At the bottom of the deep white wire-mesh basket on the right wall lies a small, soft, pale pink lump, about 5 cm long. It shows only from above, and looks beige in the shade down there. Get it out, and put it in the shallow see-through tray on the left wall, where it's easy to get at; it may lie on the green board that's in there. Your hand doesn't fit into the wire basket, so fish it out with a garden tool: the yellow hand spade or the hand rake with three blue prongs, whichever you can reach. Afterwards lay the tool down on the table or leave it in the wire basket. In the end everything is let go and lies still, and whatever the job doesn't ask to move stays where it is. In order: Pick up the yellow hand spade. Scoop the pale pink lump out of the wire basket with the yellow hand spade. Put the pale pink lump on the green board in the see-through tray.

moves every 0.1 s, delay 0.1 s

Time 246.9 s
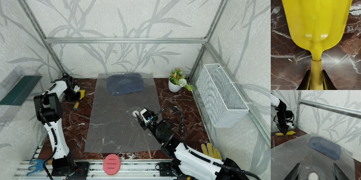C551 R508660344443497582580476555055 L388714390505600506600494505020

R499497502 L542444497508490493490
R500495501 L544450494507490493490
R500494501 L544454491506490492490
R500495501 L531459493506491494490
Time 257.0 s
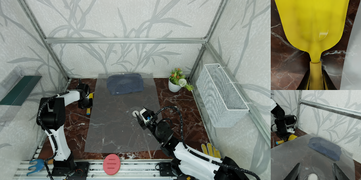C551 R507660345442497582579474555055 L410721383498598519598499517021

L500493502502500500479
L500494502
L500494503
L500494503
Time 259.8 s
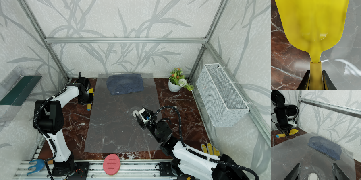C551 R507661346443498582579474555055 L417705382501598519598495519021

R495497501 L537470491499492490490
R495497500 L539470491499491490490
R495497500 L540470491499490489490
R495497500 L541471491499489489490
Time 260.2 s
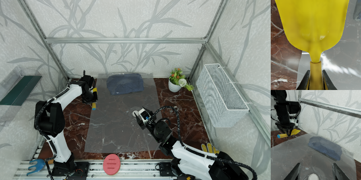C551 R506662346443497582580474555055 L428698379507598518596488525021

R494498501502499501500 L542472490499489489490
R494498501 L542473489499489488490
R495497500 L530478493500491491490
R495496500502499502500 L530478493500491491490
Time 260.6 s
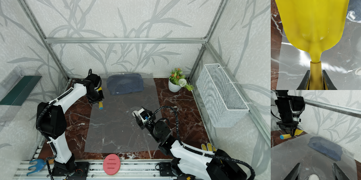C551 R505662347443497582580474555055 L442692377515597518593480531021

R495496500502499502500 L533477494499490490490
R494498500 L539474493500490489490
R494498499 L532476495500491491490
R494497499 L534477493500492491490
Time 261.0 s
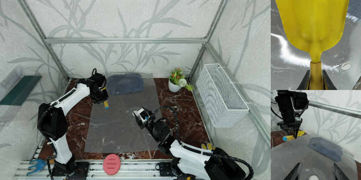C551 R505662347443496582580474555055 L450689375520596519589474538021

R494498500 L535477493499491490490
R495498500502499501500 L539475493499490489490
R495498500 L530478495500491491490
R495497500 L533479494499491491490
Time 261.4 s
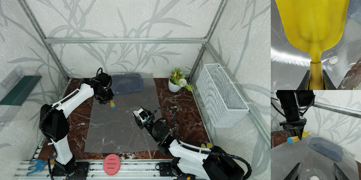C551 R504663347442496581579474555055 L463683372527594520584467543021

R494497500 L535479494499491490490
R494498500 L539476495500490489490
R494498499 L532481496499492491490
R495497500 L529485497499492492490
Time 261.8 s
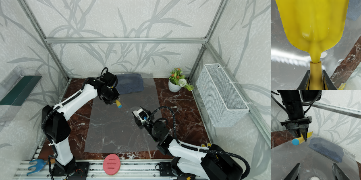C551 R503663347442496581579474555055 L474678370533592522578461549021

R495496500 L525487499499493492490
R495497500 L523489501499493493490
R495497500 L521491502499494494490
R495496500502499501500 L519492503500495495490
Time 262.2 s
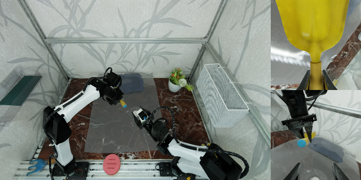C551 R503663347442495581579474555055 L480675368537590523573457553021

R496496500 L518496503499496496490
R496496500 L515499503499497497490
R496496500 L514499504499497497490
R496497500 L514501504499497497490
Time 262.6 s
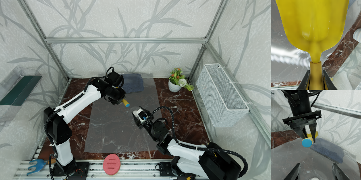C551 R502663347442495581579474555055 L485671367540588525569453555021

R497496500 L515500504499497497490
R498496500 L513501505499498498490
R498497501 L510502506
R499497501 L507503506
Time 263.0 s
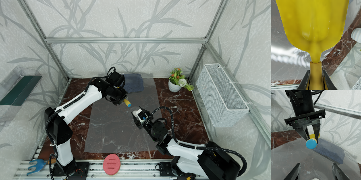C551 R502663347441494581579474556055 L487670366541588525567452556021

R499498501 L505505505
R499497501 L505505505
R500497500 L505505505
R500499500 L505504505
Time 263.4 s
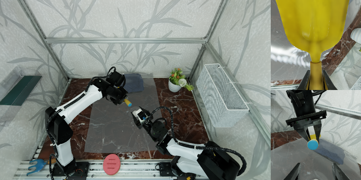C551 R502663347441494581579474556055 L488671367541588525567452557021

L503502503
L502499501
L501498500
L501498500
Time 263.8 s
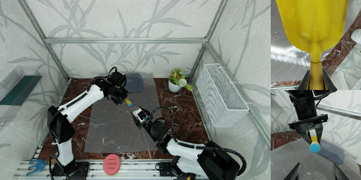C551 R502662347441494581579474556055 L489672368541588524567453558021

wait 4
R492499509501500500494
R485499516501499500494
R483499518
R486496517
R489493513503499501500
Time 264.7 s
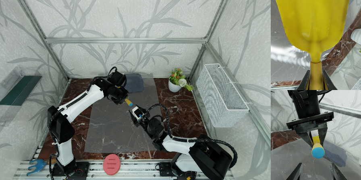C551 R497663351441495580578473556049 L489672368541588525567453557021

R490494513
R493497512
R496499508
R497499508501499500495
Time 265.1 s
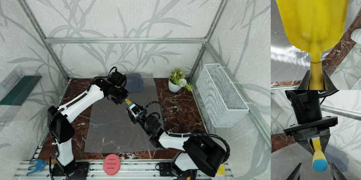C551 R494662355440493580578473556049 L489672368541588525567453557021

R496499508500499500495
R495500510
R495501510
R496503508
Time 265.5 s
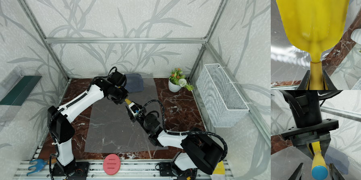C551 R492661356440492579578473557045 L489672368541588525567453557021

R499504506
R500504504
R500504504
R501504504
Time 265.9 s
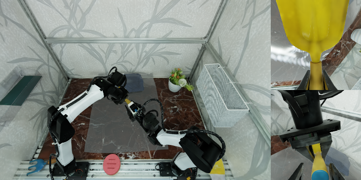C551 R491661357439493579578473557045 L489672368541588525567453557021

R501504504
R501503503
R500501501500500500460
R499499500501500501460
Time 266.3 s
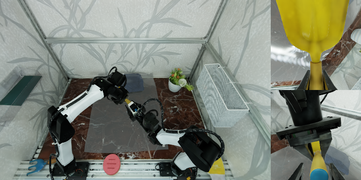C551 R492662358440494580578472557034 L489672368541588525567453557021

R499498499501500501475
R499499499501500501476
R500498499501500501476
hold
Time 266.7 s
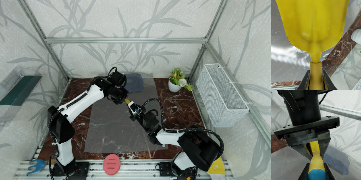C551 R492662359440493580578472556024 L488672368540588525567453557021

hold
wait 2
L501499500500500499529
L501499500500500499530
L500500500500500499525
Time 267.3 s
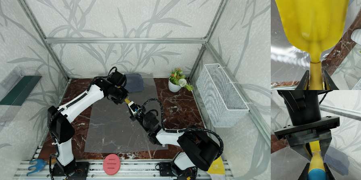C551 R492662359440493580578472556024 L489671368541588525567452557037

L498501499
R500503500 L496502498
R501503500 L496502498
R501503500 L496503498
R500503500 L490489493
R500503500 L484476489
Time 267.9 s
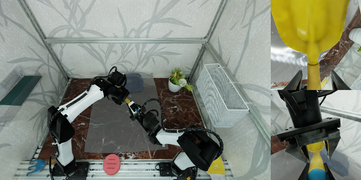C551 R492661359440491580578473556024 L490671368543587525566451557050

R500503500 L483470488
R500503500 L480461488502503501500
R500503500 L475461488503505503500
R512493498498502500490 L473472491503508505500
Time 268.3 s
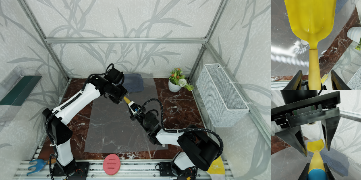C551 R492661359440492580578473556024 L486662365543587526566450556050

R523483496497504501490 L474483493503510507500
R533473493497506503490 L477492495503512508500
R527474495498505504490 L483497496502510507500
R527481496496505503490 L484496498504512506500
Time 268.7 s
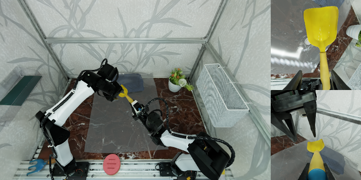C551 R498654357443489581580474554024 L480656364541587526572452549050

R528490497492506500490 L483496500505513506500
R534485495492507501490 L481494501507515507500
R527485495494505502490 L484494501506512505500
R527483496494505502490 L485493500507513505500
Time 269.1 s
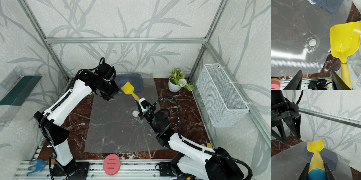C551 R507647355448489585584478549024 L476655364539589525580454539050

R527483498493506501490 L484493501507514506500
R533473496494506503490 L481494501507515507500
R526472496497505504490 L484496501505512506500
R526472494496504504490 L485495501506512506500
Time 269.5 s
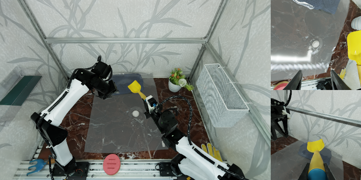C551 R516642354454492589588481544024 L471654365537589526586456527050

R525476494495504503490 L484493501507514506500
R532472493494505503490 L482492502508515506500
R524474492497503504490 L484492501507512505500
R524474491496502504490 L486493501507513505495
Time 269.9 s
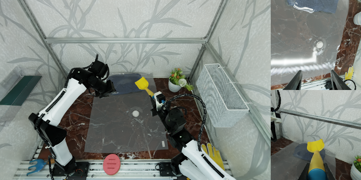C551 R526634354461493592592485537024 L467653365536590526590460515050

R524476491495502503490 L487494501507514506495
R531471490495504504490 L485495502507515507500
R523473489497502504490 L488496501506512506500
R522474487497501504490 L489494501506513506500
